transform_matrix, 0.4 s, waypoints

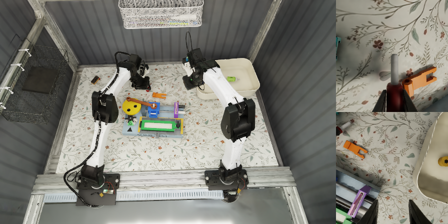R 431 -157 182, 40 15 -90, 38 -93 1, 43. L 521 79 43, 14 -41 -90, -31 -88 35, 19. Camera -182 -48 959, 50 1 -86, -3 -100 -3
right matrix: 0.833 0.378 0.403 0.431 0.346 -0.926 0.152 -0.157 0.431 0.013 -0.902 0.182; gripper: 0.043
left matrix: 0.939 -0.314 0.137 0.521 -0.236 -0.883 -0.406 0.079 0.249 0.349 -0.904 0.043; gripper: 0.019

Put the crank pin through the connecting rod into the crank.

right matrix: 0.834 0.378 0.402 0.431 0.346 -0.926 0.152 -0.157 0.430 0.013 -0.903 0.182
left matrix: 0.958 0.287 0.024 0.485 0.243 -0.759 -0.604 0.103 -0.155 0.585 -0.796 0.119; gripper: 0.000
